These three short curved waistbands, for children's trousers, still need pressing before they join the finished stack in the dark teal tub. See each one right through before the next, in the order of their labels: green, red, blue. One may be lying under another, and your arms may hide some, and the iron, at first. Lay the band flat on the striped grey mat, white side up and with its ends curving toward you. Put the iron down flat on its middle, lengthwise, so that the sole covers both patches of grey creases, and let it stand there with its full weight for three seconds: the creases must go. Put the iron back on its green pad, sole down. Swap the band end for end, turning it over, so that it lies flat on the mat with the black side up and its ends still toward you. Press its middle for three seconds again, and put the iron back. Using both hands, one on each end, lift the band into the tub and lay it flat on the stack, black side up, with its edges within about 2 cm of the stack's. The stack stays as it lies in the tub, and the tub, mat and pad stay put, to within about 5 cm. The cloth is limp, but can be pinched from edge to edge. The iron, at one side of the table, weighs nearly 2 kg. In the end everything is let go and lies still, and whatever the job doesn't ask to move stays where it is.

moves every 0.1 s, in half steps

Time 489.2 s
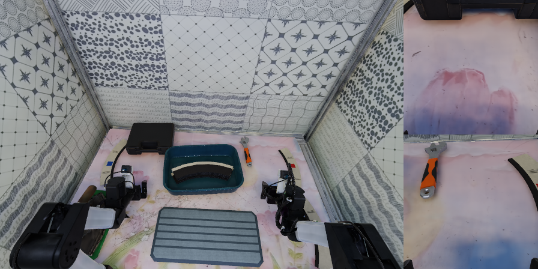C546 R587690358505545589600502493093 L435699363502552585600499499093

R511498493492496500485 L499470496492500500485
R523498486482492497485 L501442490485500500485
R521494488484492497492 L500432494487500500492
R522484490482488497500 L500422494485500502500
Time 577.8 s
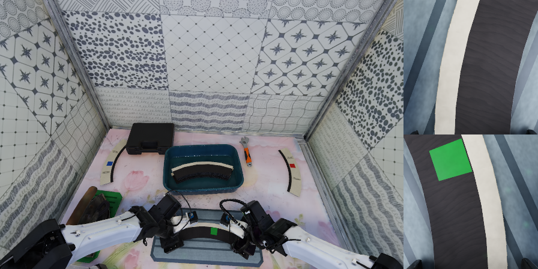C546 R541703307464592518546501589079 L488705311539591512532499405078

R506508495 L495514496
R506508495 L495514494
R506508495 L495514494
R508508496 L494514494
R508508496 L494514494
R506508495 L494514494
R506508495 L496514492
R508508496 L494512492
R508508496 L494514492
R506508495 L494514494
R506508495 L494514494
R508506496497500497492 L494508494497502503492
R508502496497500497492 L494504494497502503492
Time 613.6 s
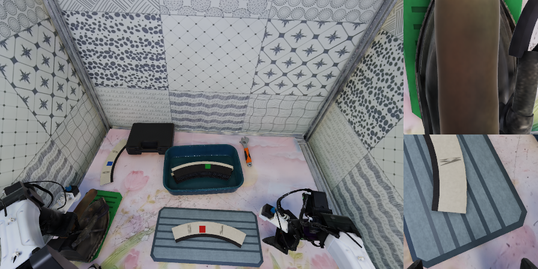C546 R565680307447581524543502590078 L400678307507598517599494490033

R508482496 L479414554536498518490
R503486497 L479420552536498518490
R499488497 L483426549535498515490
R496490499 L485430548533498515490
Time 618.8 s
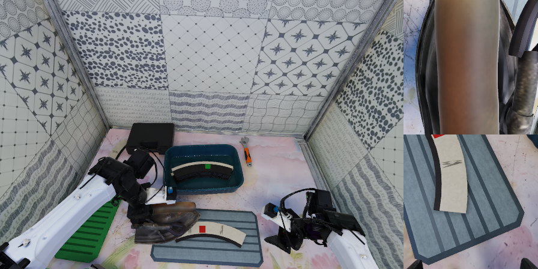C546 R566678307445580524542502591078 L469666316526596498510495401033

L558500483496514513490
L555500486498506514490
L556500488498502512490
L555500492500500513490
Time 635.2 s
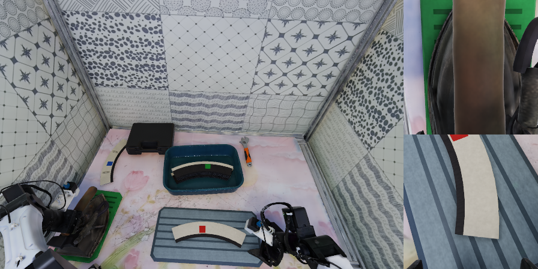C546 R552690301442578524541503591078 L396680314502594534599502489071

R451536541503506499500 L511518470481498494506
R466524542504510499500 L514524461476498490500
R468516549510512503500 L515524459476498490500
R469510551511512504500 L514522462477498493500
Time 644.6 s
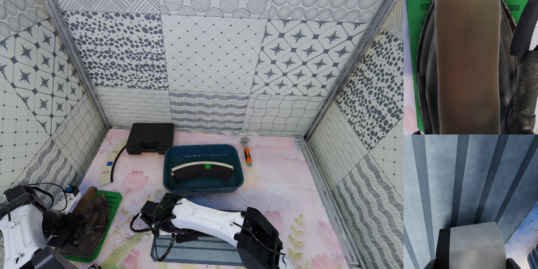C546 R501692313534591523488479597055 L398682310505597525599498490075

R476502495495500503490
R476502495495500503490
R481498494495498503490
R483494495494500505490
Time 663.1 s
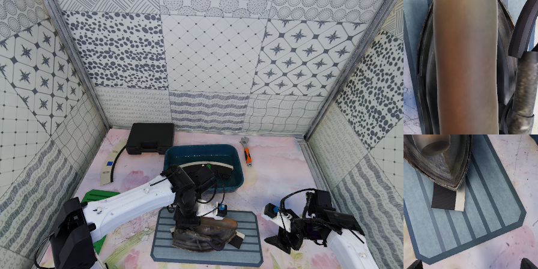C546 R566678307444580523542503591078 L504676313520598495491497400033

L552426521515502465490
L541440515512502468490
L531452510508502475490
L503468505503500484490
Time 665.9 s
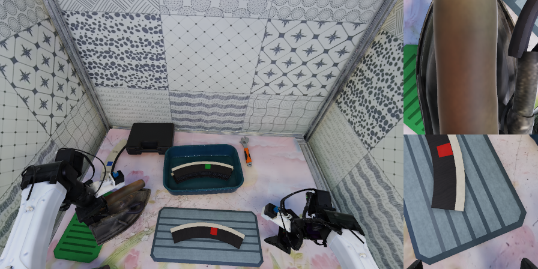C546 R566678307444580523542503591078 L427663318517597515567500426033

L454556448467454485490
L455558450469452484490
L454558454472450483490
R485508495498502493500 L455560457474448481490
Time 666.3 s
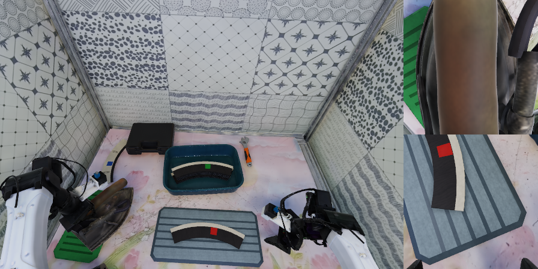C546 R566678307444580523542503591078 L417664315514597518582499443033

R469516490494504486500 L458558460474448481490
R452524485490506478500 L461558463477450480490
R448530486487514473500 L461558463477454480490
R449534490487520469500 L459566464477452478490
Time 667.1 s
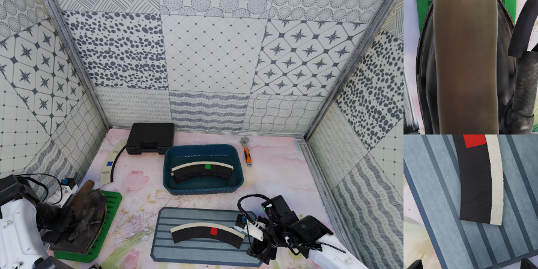C546 R551686299464592513542504591078 L400671310504597525599499488033

R504498520505516497500 L510602480478494476490
R502498515504510499500 L512590481479496479490
R500496513506506500500 L512582483481498479490
R499496510 L512578483481498481490
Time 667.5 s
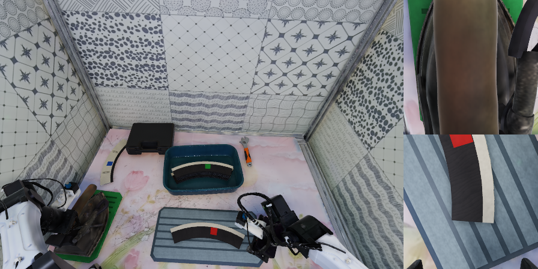C546 R552686301466593515547503588078 L399677310504597524599498489033

R498498506 L513576479481498479490
R499498504 L516574476479498479490
L519576474479498479490
L521576473478498476490
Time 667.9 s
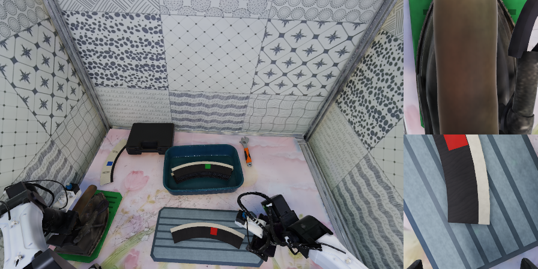C546 R552686302466593517548501588078 L399680311503597525599499489033

L521570473480498477490
L521564473479498479490
L521558473479498479490
L521556473479498479490
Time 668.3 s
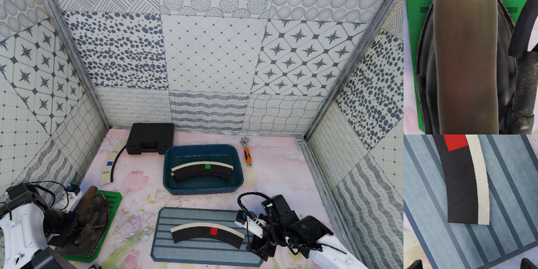C546 R552685302466592517548501588078 L399682311504597524599499489033

L521556473479498479490
L521556473479498479490
L521556473479498479490
L523554474479498481490
L523554474479498481490
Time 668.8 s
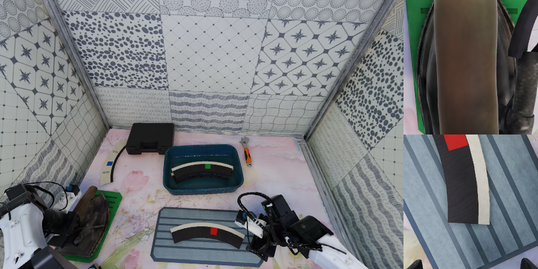C546 R552685302466592517548501588078 L398682311505597525599498489033

L523552474479498481490
L523552474479498481490
L523552474479498481490
L523552474479498481490
L523552474479498481490
L523552474479498481490
L523552474479498481490
L523552474479498481490
L500500500500500500490
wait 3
L500502500500500500540
L500502500500500500540
L501504496498500499540
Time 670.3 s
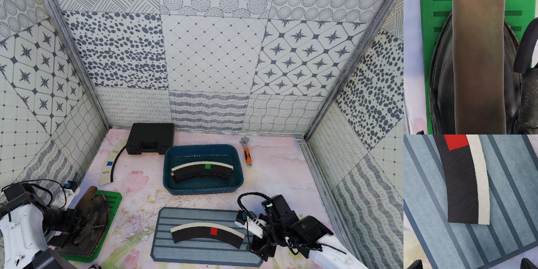C546 R552685302466592517547501588078 L397680315502595533599502489070

L513516473483498493509
L518524464478498489500
L518524464476498488500
L515522465478498491500
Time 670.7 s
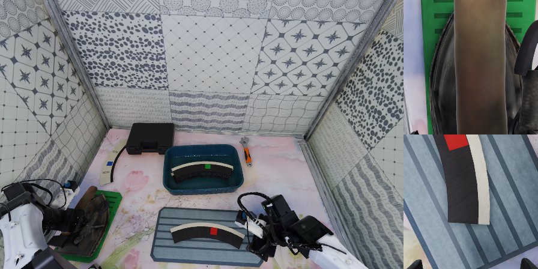C546 R552685302466592517547501588078 L397680315503595532599501489078

L511516470483498495500
L508508480489498496500
L506504487494500498500
L504474487
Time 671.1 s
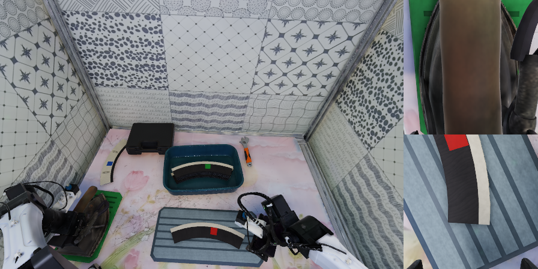C546 R552685302466592517547501588078 L398682312504596526599498489078

L501444484
L498438487
L509428484504506501500
L527426479503512499500
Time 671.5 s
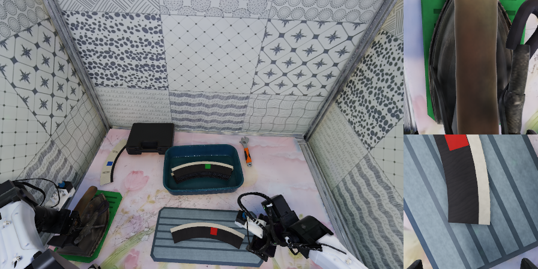C546 R552685302466592517547501588078 L397674310504597526600499491078

L532428479503512499500
L556444488503522497500
L580466492504532495500
L599484498504538493500
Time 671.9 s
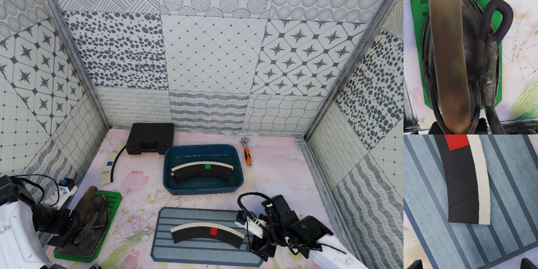C546 R552685302466592517547501588078 L404664307506597525598499481078

L602490501507538492500
L602502501507536492500
L602510503505534489500
L599516504505534489500
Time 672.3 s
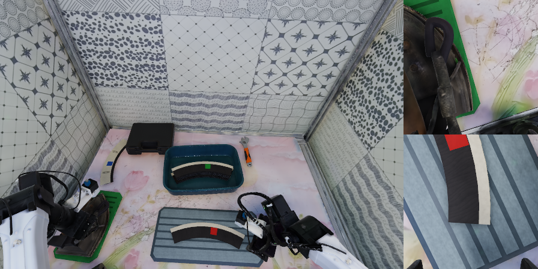C546 R552685302466592517547501588078 L417664307511596525593499462078

L597516505506534487500
L594518507508534488500
L594520508508532488500
L593520510509532490500
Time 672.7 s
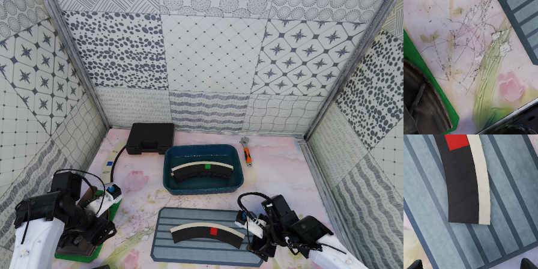C546 R552685302466592517547501588078 L434667305520596520580496440078

L591520516511530491500
L588522519511530491500
L586524521511528491500
L584526520511528491500
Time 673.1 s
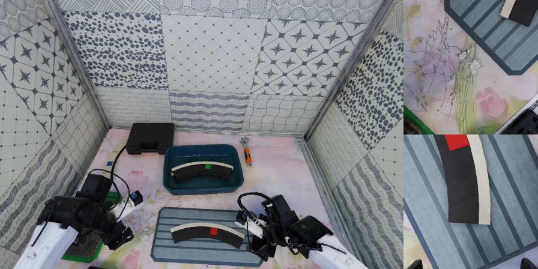C546 R552685302466592517547501588078 L449671305527595516565494424078

L585528522513528492500
L585532524513526492500
L586536525513524492500
L559524525511514493500
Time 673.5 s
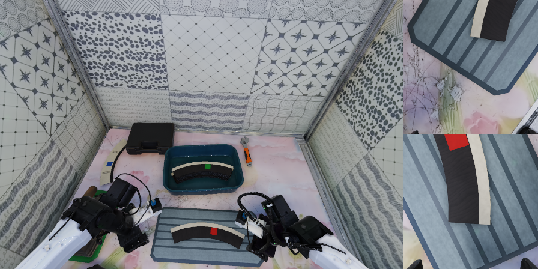C546 R552685302466592517547501588078 L459677304531594512552494415078

L557522526511514491500
L553520525513514492500
L557526518511518493500
L543518516511514493500
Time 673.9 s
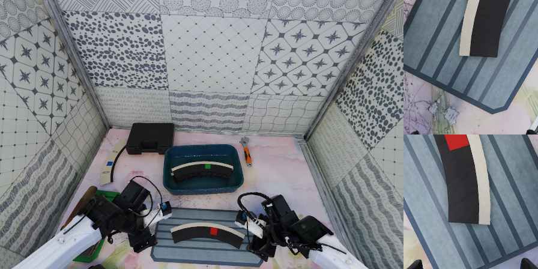C546 R552685302466592517547501588078 L467681305533594511544495410078

L538512518511510493500
L534512517509510492500
L536514513509512492500
L532514510506510494500
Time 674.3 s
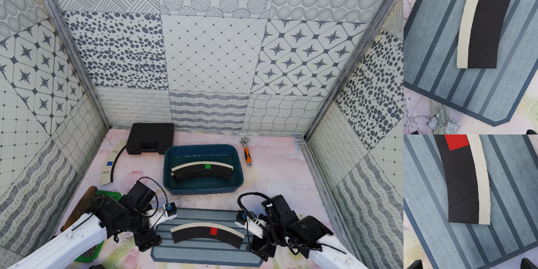C546 R552685302466592517547501588078 L470683307534593511540496408078

L532510510507510492500
L531510510507510492500
L531510510506512494500
L532510506506512494500
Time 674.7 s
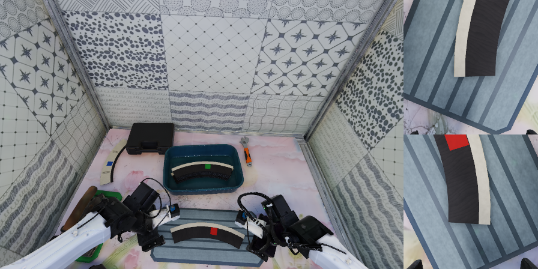C546 R552685302466592517547501588078 L473685307535593510537496407078

L527506506506510494500
L521504507506508494500
L515502507506506494500
L513502504504506495500
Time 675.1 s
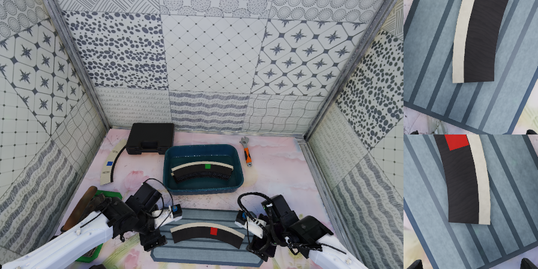C546 R552685302466592517547501588078 L474685307536593510535497406078

L511502504504506495500
L511502504504506495500
L512502502504504495500
L510500501502504494500
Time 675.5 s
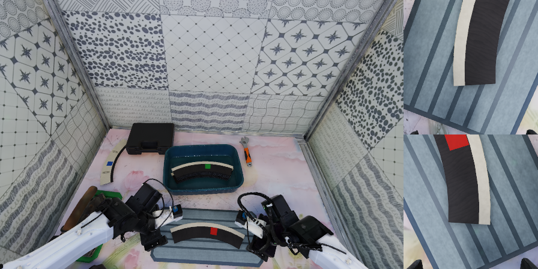C546 R552685302466592517547501588078 L475686308537592511534498406078

L508498500
L504498499
hold
hold
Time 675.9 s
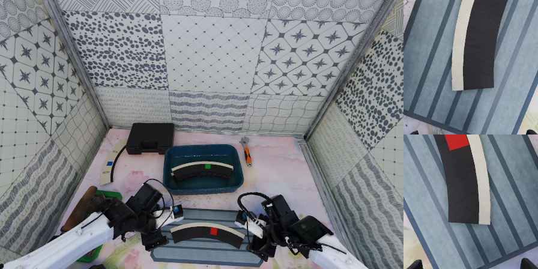C546 R552685302466592517547501588078 L476686308539591511532498405078

hold
hold
hold
R490512505 L510514501
R480526510 L522528505
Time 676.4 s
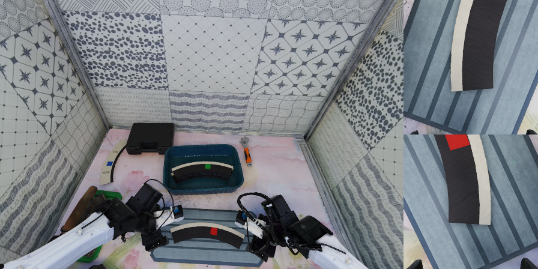C546 R552686302466592517547501588078 L476686308539591511532497405078

R465544518 L536544511
R456550526 L547554517
R468532530506504502500 L536536520504496501500
R470526535510506503500 L532534525506494500500
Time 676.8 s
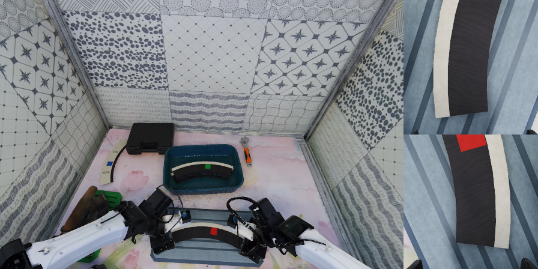C546 R546694302466593512544505590078 L482695307539592507529495404078

R472524537511508504500 L529530528509492499500
R471530531508506502500 L526538523506492500500
R480522525506506500500 L517528518506494502500
R486516525508506500500 L513522519506494500500
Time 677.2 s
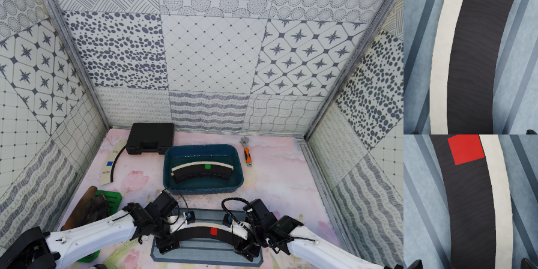C546 R543699304466593512545505589078 L486700308539592508529496404078

R491516522510506501500 L507520517506494500500
R497522518506506500500 L502526513504494501500
R497522516506504500500 L501526511503494503500
R497518518506504500500 L501522511503494503500
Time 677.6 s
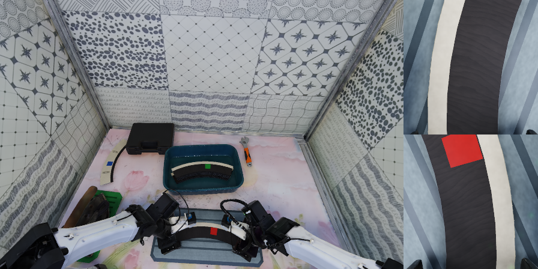C546 R542702304465593513545504589078 L486703309540591508529496405078

R495516517506504500500 L501520511503494503500
R495516515506504500500 L501520511503494503500
R498514514506504500500 L499518510503494503500
R501512511 L498516508503494503500
